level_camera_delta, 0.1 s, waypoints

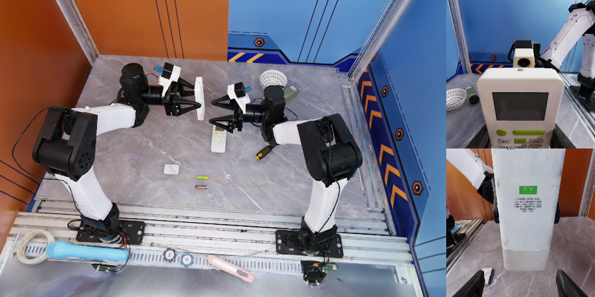R -17 647 510, -100 2 6, 6 4 100, 71. L -69 597 521, 100 0 -6, -6 -4 -100, 54. Camera 842, 1 86 50, 100 -1 0

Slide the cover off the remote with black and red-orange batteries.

R482504508500500500501 L500500500501499500459
